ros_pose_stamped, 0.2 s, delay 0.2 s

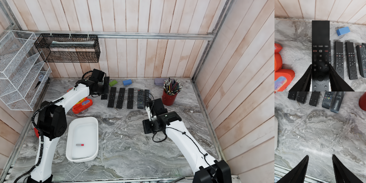R 290 -181 141, 35 20 -91, 29 -95 -10, 60. L 569 109 92, 57 -14 -81, 0 -98 18, 41. Camera -86 -97 879, 64 -1 -77, 2 -100 3
right_pose: {position: {x: 0.2900, y: -0.1807, z: 0.1407}, orientation: {x: -0.969, y: -0.134, z: -0.191, w: 0.078}}
right_gripper: {position: 0.0599}
left_pose: {position: {x: 0.5693, y: 0.1085, z: 0.0918}, orientation: {x: 0.950, y: 0.028, z: 0.299, w: 0.083}}
left_gripper: {position: 0.0405}

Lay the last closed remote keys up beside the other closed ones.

right_pose: {position: {x: 0.2693, y: -0.2023, z: 0.1331}, orientation: {x: -0.977, y: -0.170, z: -0.127, w: 0.022}}
right_gripper: {position: 0.0598}
left_pose: {position: {x: 0.5531, y: 0.1283, z: 0.0590}, orientation: {x: 0.972, y: -0.002, z: 0.236, w: 0.010}}
left_gripper: {position: 0.0277}
